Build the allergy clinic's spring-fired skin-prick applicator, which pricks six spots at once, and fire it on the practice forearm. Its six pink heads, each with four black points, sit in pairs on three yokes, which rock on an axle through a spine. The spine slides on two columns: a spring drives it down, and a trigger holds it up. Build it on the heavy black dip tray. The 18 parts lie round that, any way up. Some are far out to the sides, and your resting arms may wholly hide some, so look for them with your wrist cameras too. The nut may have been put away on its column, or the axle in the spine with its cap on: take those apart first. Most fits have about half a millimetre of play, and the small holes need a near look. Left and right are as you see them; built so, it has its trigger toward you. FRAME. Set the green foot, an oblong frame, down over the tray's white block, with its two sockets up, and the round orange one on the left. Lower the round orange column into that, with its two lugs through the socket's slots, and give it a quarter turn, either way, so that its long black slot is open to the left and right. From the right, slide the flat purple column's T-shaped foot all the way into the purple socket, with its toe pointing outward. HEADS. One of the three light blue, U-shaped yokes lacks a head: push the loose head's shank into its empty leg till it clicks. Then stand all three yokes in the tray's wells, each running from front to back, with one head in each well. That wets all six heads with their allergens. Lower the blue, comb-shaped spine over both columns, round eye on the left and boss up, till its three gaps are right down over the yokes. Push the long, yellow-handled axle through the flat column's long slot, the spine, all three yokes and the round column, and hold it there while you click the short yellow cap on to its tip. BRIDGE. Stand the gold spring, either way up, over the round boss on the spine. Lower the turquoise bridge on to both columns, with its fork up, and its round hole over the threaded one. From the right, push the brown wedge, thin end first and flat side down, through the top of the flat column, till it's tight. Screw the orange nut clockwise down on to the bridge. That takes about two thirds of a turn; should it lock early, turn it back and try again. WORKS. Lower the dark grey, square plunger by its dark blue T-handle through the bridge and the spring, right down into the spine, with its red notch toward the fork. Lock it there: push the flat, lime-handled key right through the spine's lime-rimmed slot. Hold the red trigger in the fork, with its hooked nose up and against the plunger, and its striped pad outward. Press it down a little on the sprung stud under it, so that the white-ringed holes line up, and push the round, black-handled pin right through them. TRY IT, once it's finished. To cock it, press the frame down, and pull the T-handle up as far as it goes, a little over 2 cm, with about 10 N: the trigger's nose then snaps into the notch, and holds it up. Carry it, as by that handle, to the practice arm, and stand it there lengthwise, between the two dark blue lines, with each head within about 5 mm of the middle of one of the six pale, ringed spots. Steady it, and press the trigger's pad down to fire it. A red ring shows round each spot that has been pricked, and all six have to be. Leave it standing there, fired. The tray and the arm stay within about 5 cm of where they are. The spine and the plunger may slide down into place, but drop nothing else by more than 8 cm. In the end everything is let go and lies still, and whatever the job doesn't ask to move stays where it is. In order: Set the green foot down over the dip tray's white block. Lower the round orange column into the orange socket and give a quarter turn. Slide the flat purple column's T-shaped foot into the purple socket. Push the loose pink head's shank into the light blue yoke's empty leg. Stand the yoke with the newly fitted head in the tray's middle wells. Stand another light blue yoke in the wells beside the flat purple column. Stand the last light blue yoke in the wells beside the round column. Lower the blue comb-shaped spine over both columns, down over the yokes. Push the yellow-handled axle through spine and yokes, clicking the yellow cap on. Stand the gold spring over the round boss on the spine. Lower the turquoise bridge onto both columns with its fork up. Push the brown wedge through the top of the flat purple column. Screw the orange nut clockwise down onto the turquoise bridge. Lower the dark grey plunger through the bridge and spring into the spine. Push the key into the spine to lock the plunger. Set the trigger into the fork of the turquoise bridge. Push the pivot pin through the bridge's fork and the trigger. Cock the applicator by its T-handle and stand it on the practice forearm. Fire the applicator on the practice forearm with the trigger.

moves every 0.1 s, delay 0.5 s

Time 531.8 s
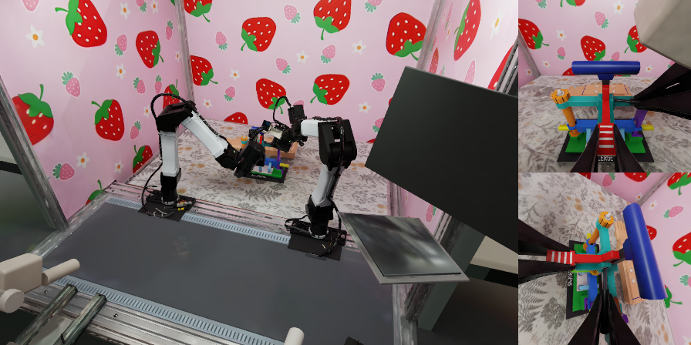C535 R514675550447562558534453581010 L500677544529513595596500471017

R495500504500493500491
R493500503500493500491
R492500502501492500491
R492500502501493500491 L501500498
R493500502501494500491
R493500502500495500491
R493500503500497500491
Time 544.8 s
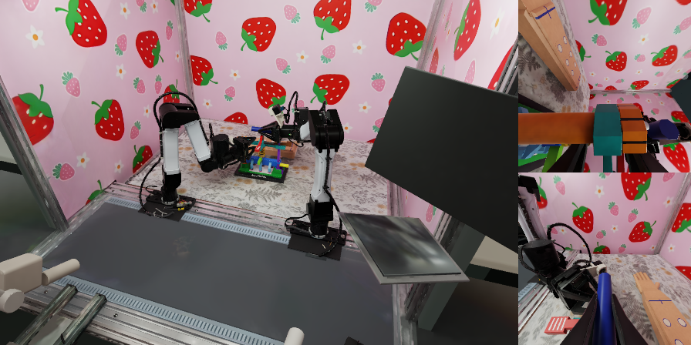C535 R501663559405511528528500596018 L496679561572497570499400497045

hold
hold
L500499499500500500460
L500499500500500500460
L500500500500500500476
L500500499499500500487
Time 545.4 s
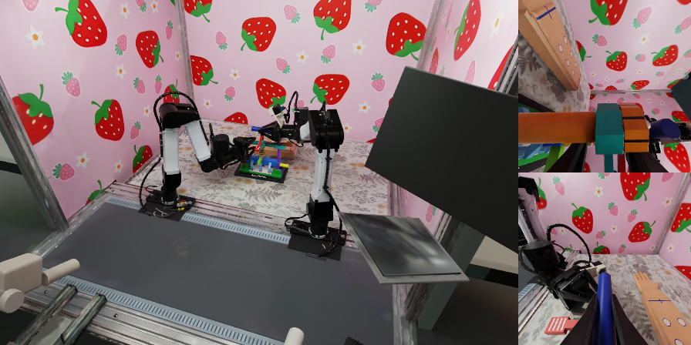C535 R501663559405510528528500596018 L496679561572497570499400497045

L500500499499500500487
L500501500499500500487
hold
hold
hold
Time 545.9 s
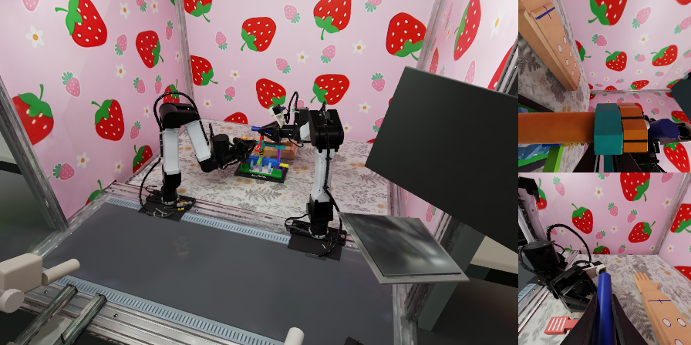C535 R501663559405510528528500596018 L496679561571497570499400497014

hold
L499510499498500504490
L498518499497500507490
L497524499497500509490
L497524499497500509490
L496529499496500511490
L496533498496500513490
L496536498495500514490
L495539498495500515490
L495541498495500515490
L494544498494500517490
L494546497494500518490
L494547497494500518490
L494547497494500518490
L494547498494500518490
L494547498494500518490
L494547498494500518490
L494547498494500518490
L494547497494500518490
L494547497494500518490
L494547497494500518490
L494547498494500518490
R500492499502500500490 L494547498494500518490
R500484499505499500490 L494547498494500518490
R499476499508499501490 L494547498494500518490
R499468498511498502490 L494547497494500518490
R499464498512498502490 L494547497494500518490
R499460498512498502490 L494547497494500518490
R499460498512498502490 L494547498494500518490
R499461498513498502490 L494547498494500518490
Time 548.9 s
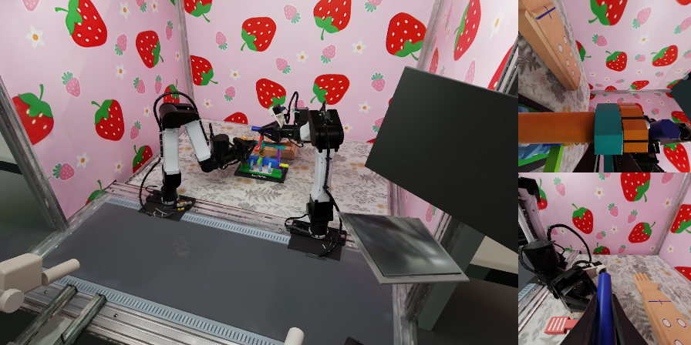C535 R501663559405510528528500596018 L496679561571497570499400497014

R499461498513498502490 L494547498494500518490
R500461498513498502490 L494547497494500518490
R499461498513498502490 L494547497494500518490
R499462497513499502490 L494547498494500518490
R499463497513499502490 L494547498494500518490
R500466497512499502490 L494547497494500518490
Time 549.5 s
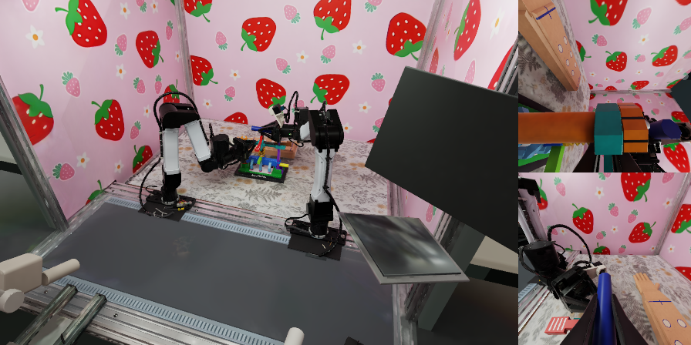C535 R501662559404510528528500596019 L496679561571497570499400497014

R500475499508499501490 L494547497494500518490
R500485500505500500490 L494547498494500518490
R500490501503500500490 L494547498494500519490
R500494501501501500490 L494548497494500519490
R501496501499501499490 L494548497494500519490
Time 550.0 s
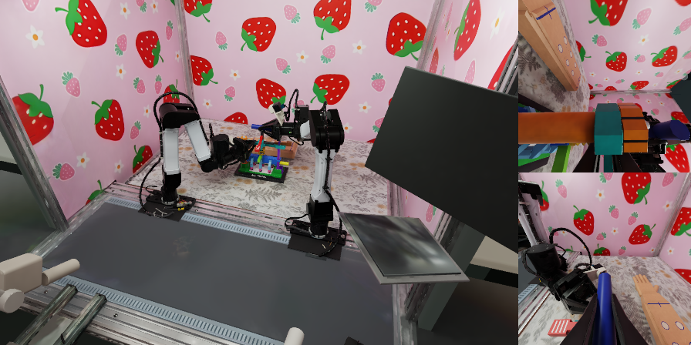C535 R501658558404509527527498596019 L496679561571497570499400497014

R501496501 L494548498494500519490
R500497501 L494548498494500519490
R501497500 L494548498494500519490
R501497500 L494548497494500519490
R501497500 L494548497495500519490
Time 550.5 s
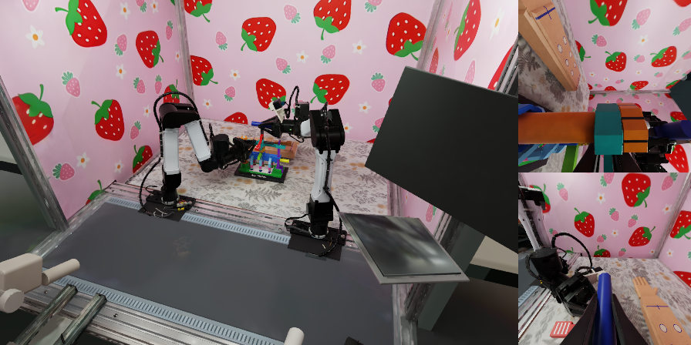C535 R501657558404509527527499596019 L496679561571497570498400497014

R501497500 L494548497495500519490
R501497500 L494548498495500519490
R501497500 L493548498494500520490
R501497500 L493548498494500520490
R500497500 L494549497494500520490
R500504500 L495538497496500516490
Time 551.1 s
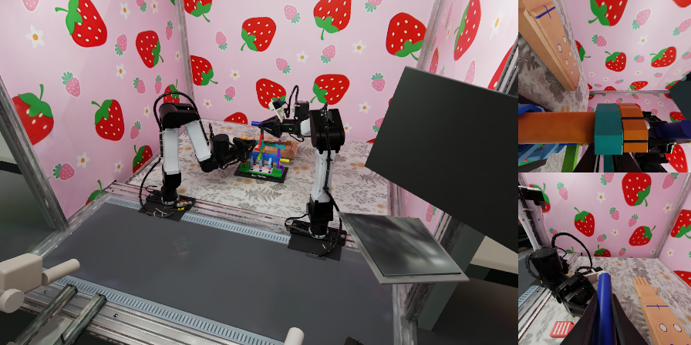C535 R501657559404510527527499596019 L496679561571496570498400497014

R500509500499500500490 L496529498497500513490
R500513500 L496523499497500511490
R500513500 L496522499498500510490
R500515500 L497518499498500509490
R500518500 L499516499498500508490
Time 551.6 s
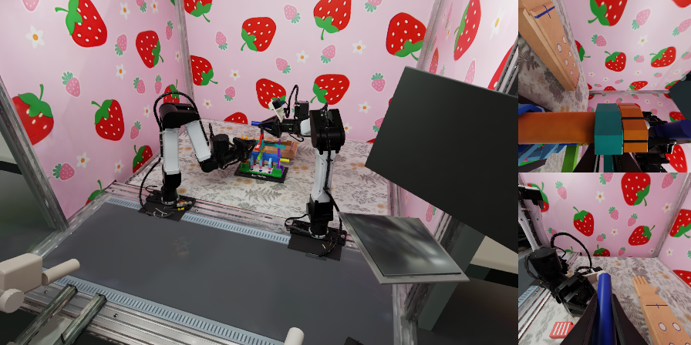C535 R501656559404511528528499596019 L496679561571496570497400497014

R500519500 L499514499499500507490
R500521500 L499512500499500506490
R500522500497501499490 L500510500499500505490
R500522500497501499490 L500507500499501503490
R500522501497501499490 L501505499
R501524501496501499490 L501505499499501502490
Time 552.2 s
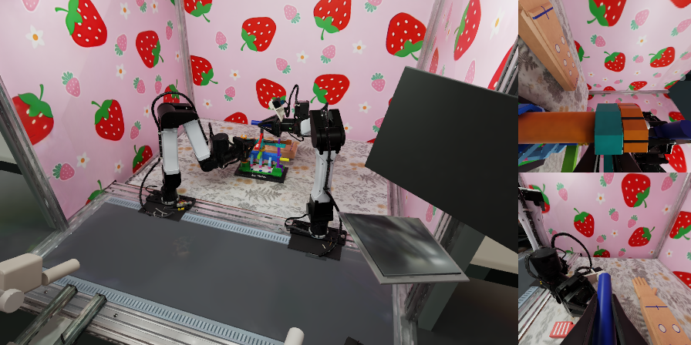C535 R501655558404510527527498596019 L496678561571496570497400497014

R501525501496501499490 L502506499
R501525501495501499490 L502507499
R500524502495501499490 L502507499
R500521502494501499490 L501506499
R500519503494501499490 L501506499
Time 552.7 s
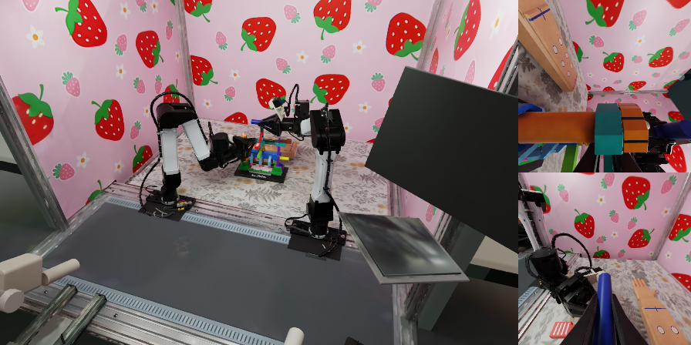C535 R501654558404509527527497596019 L495676561571495571497400496014

R500516503494500499490 L501506499
R500514502495500499490 L501504499
R500513502495500499490 L501504499
R500513502495501499490 L501504499
R500513501495501499490 L501504499
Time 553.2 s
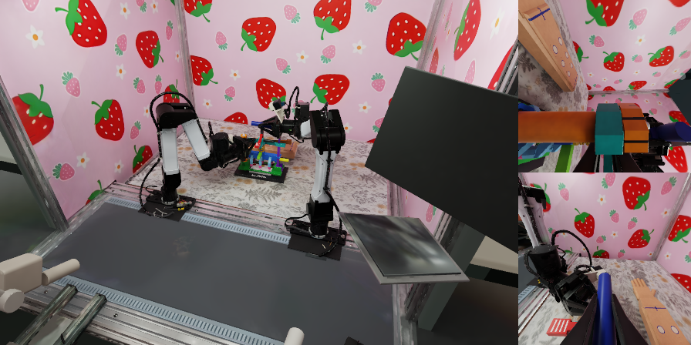C535 R501656558404508528528496596019 L496677561571496570498400496014

R500513501495501498490 L501504500
R501512501495501498490 L501504500
R501512501495501498490 L501504499
R501512501495501498490 L501504499
R500512501495501498490 L501504499
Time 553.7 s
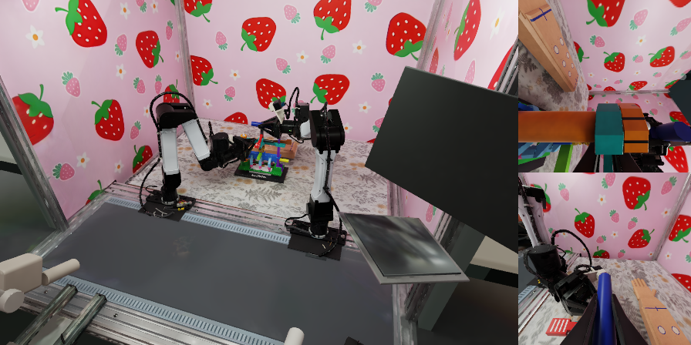C535 R501657558404508528527496596018 L496677561571496570498400496014

R500511500495501499490 L500503500
R500511500495500499490 L500503500
R501503500497500499490 L500500500500500500522
R500495500498500500490 L501496499500500500522
R500490499499500500490 L497496496501500500518
R500485500500500501490 L491489494503499498500
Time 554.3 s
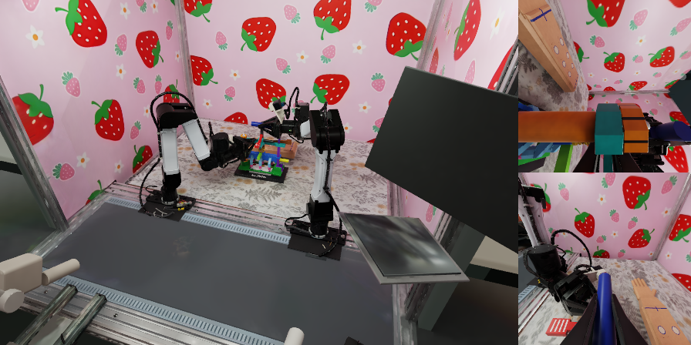C535 R501657558404508527527496596018 L496677561571496571498400496014

R500485500 L487487491503499498500
R500486500 L485487489503498498500
R500486500 L486485491504497498500
R500486500 L487485495504496497500
R500486500 L487480498505496495500
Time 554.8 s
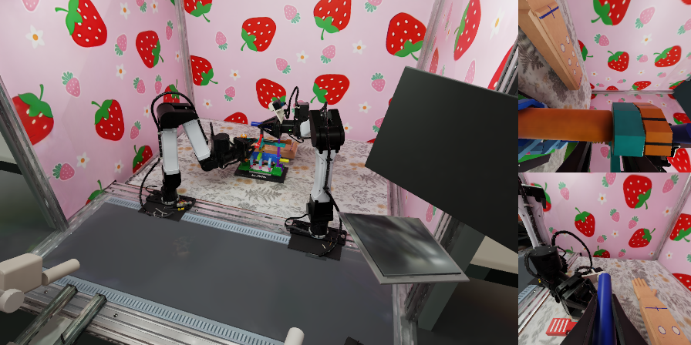C535 R500657558404509527526496596018 L496680560572499570500400499035

R500486500 L486474500506495493500
R501486500 L486471499506495492500
R501486500 L487471499506495492500
R500486499 L489472501506495492500
R499486498503500501490 L491474503506495493500
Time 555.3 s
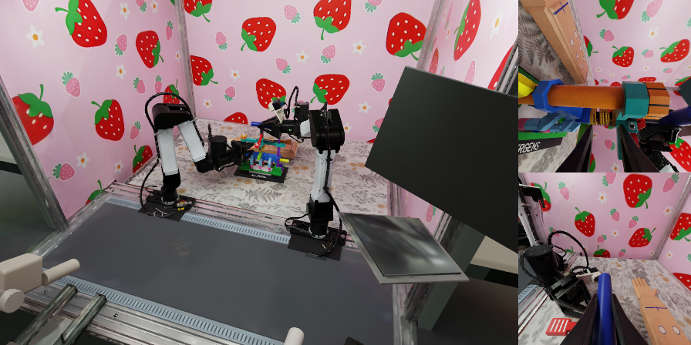C535 R500657558404509527527496596018 L493683555574505567505400501035

R499487497503499501490 L492475504506495493500
R500487497504499501490 L492475504506495493500
R500487497505499501490 L492474504506495492500
R500486497505499501490 L492474504506495492500
R500487497505499501490 L493476504506495493500
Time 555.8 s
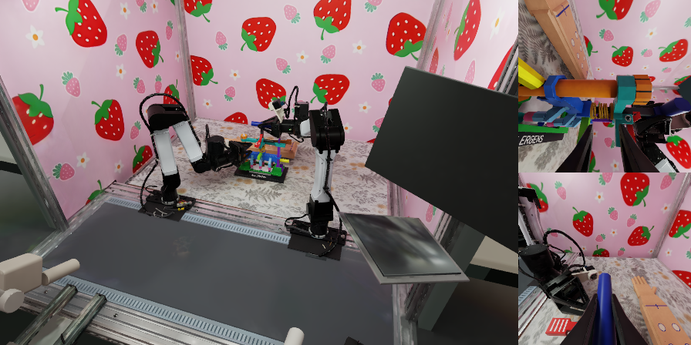C535 R501657559405510528528499596018 L491682554574504567505400501035

R500490498505499501490 L495481503505497494500
R499495499503499501490 L498487502503498496500
L499493501502499498500
L500497500
hold
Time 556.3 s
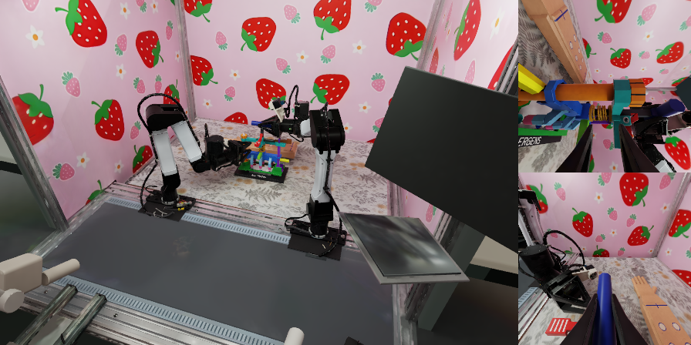C535 R501655559405509529529499596018 L490679554572501569502400499035

hold
R500503500
R500503500
R500504501
R500504501
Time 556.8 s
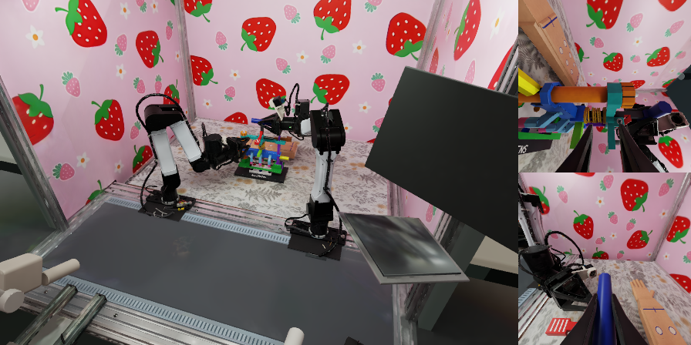C535 R501653559404508528528496596018 L489675555571496571498400496035

R500504501
R500501500498500500490
R499497499497500500490
R499488499497500500490
R500479499
R502473505499499500490
R505471511
R508479522499498499490
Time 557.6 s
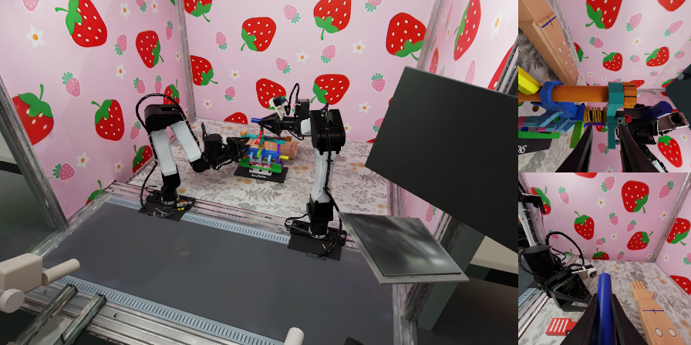C535 R501653558404507528528496596018 L489675555571496571498400496035

R511492533497498499490
R511508534494500498490
R512519537492501498490
R511519536491500498490
R510512536492499498490
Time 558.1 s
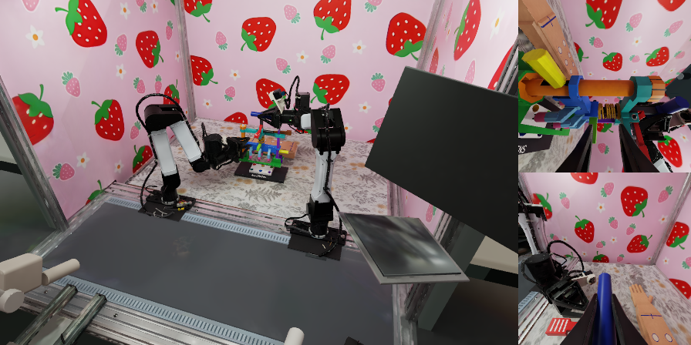C535 R501642561404506526526494596018 L489675555571496571498400496035

R512508539494499499490
R514507539495499499490
R512509535494499499490
R512512535492499499490
R511513533491498500490
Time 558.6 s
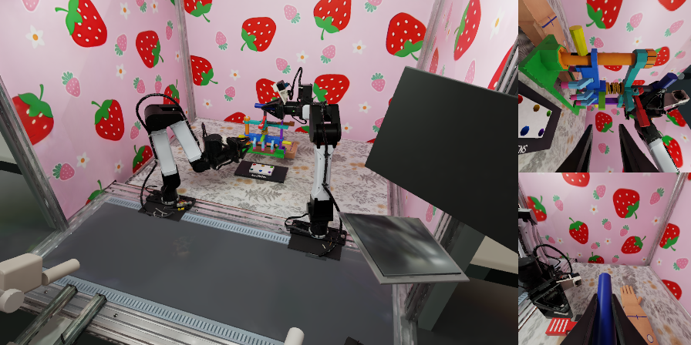C535 R505643577404508526526497596018 L489675555571496571499400496035

R509513527491498500490
R509513523494498500490
R507511519495498500490
R506509517497498501490
R505508513497498501490
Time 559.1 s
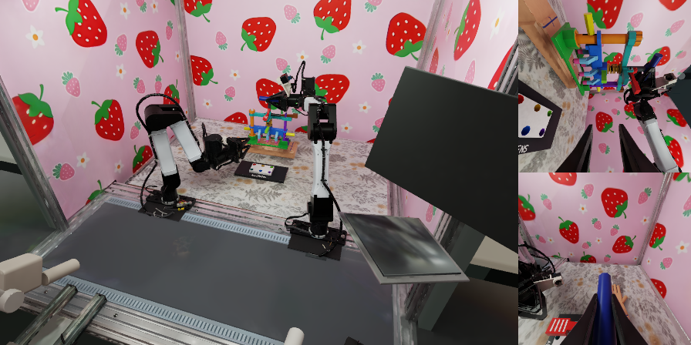C535 R510641594404508527527497596018 L489676555571496571499400496035

R504512509497498500490
R504515507498498500490
R503516505
R503518503496499500490
R502518501496499500490
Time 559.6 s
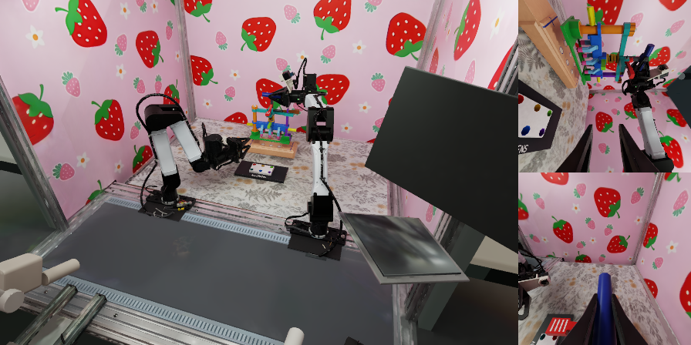C535 R512642603404508528528495596018 L489676555571496571499400496035

R502518500496499500490
R502520500495499500490
R502519499495499500490
R502516499496499500490
R502515499496499500490
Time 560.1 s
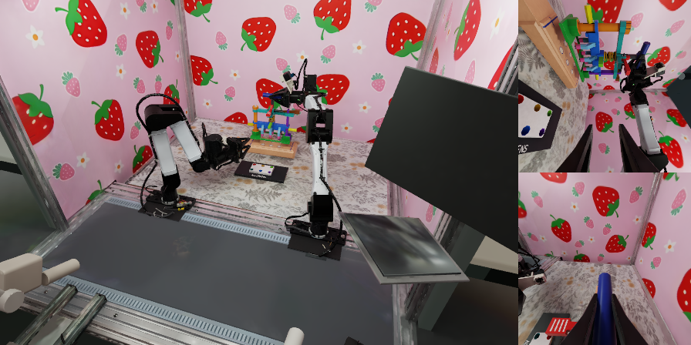C535 R513643606404508528527495596019 L489676555571496571499400496035

R502513499497499500490
R502512499497499500490
R502512499497499500490
R502511499497499501490
R501508499497499501490
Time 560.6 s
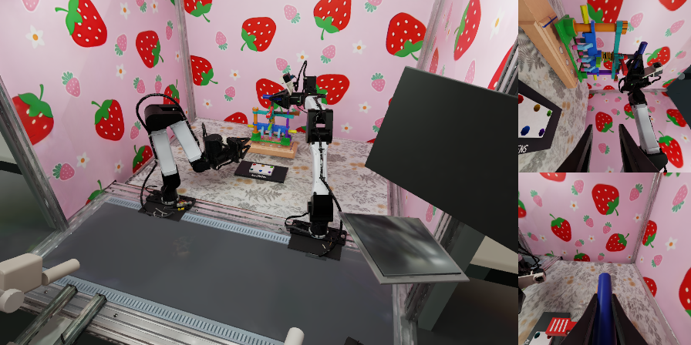C535 R513645606404508528527496596019 L489675555571496571499400496035

R501505499
hold
R499498499
R499498499
hold
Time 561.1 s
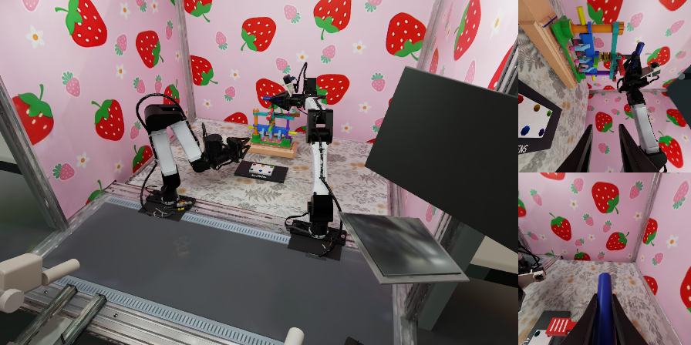C535 R514649606404509527527498596019 L489675555571496571499400496035

hold
hold
hold
R501500501
R502501502
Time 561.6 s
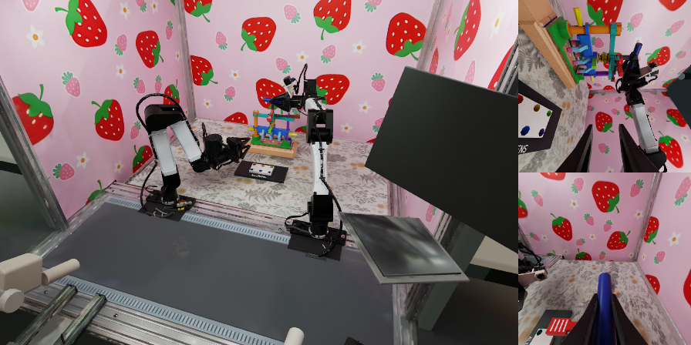C535 R514649605404508527527499596019 L489675555571496571499400496035

R502501502
R502502502
R502502502
R502503502
R502503502
R502503502
R502503502
R501504502
R501504502
R500504502
R500503502
hold
R500499500
hold
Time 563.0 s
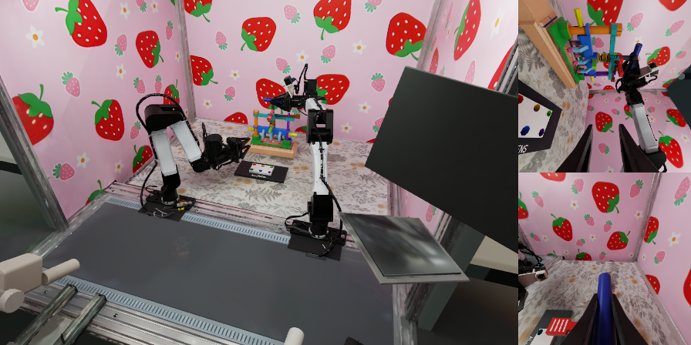C535 R514649605404508527527499596019 L489675555571496571499400496035

R500499500
hold
hold
hold
R500500500
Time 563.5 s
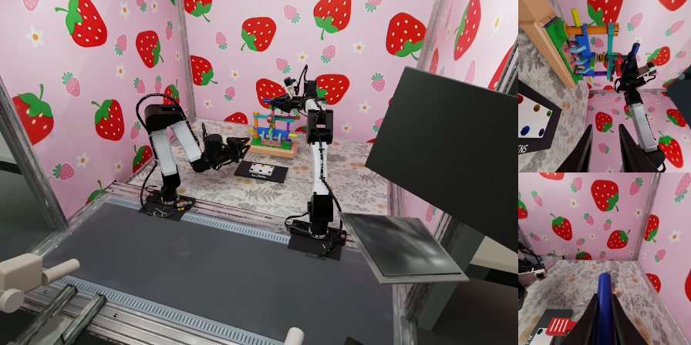C535 R514650606404508526527500596019 L489675555571496571499400496035

hold
R500501500
R500502500
hold
hold
R500502500
R500502500
R500502499
R500502500
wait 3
R500500500
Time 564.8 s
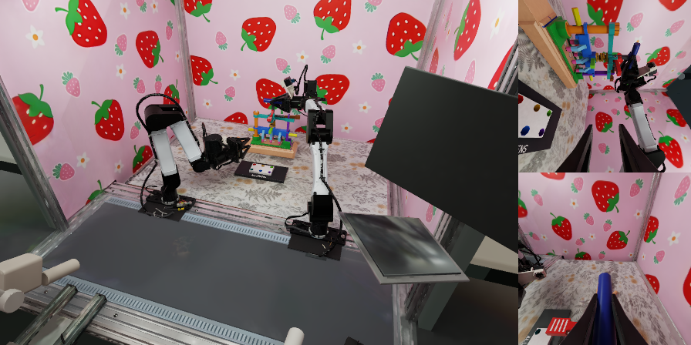C535 R514650606404508527527498596019 L489675555571496571499400496035

R500499500
R500499499
R500498499
R500498499
R500498498
R500498498
R500498498
R500498497
R500498497
R500498497
R501498497
R501499497
R501499498
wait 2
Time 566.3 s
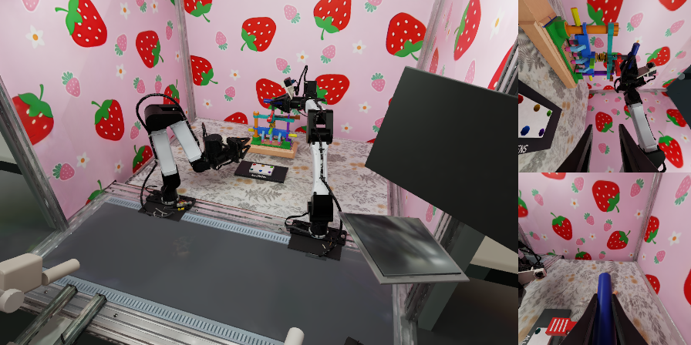C535 R514651606404508526526498596019 L489675555571496571499400496035

R501500499
hold
R501501500
hold
hold
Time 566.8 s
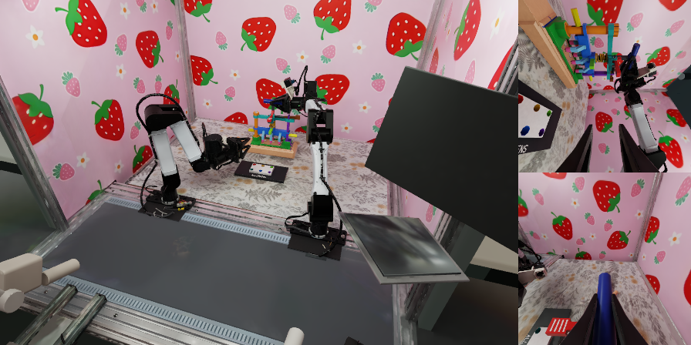C535 R514650605404508526526498597019 L489675555571496571499400496035

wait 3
R500500500499500500524
R499499500500500500524
R499499500500500500520
R499503502
R498509503
R498512504
R498503504
